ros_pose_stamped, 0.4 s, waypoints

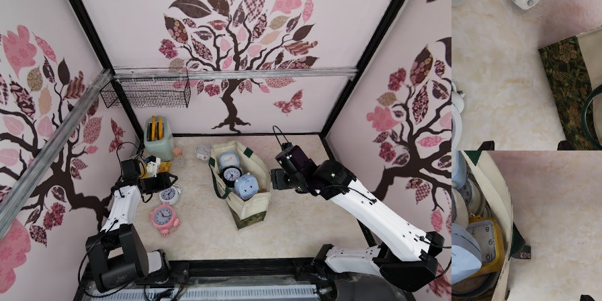R 252 -150 298, 60 6 -80, 11 -99 0, 70. L 324 290 168, 55 -52 -65, -5 -80 60, 43. Camera -116 60 891, 64 -1 -77, -2 -100 -1
right_pose: {position: {x: 0.2522, y: -0.1505, z: 0.2983}, orientation: {x: -0.947, y: -0.052, z: -0.316, w: 0.015}}
right_gripper: {position: 0.0698}
left_pose: {position: {x: 0.3238, y: 0.2905, z: 0.1678}, orientation: {x: 0.905, y: 0.067, z: 0.282, w: 0.311}}
left_gripper: {position: 0.0429}

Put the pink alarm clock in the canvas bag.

right_pose: {position: {x: 0.2601, y: -0.1568, z: 0.3381}, orientation: {x: -0.916, y: -0.163, z: -0.351, w: 0.102}}
right_gripper: {position: 0.0696}
left_pose: {position: {x: 0.2795, y: 0.3221, z: 0.1334}, orientation: {x: 0.922, y: 0.235, z: 0.147, w: 0.271}}
left_gripper: {position: 0.0423}
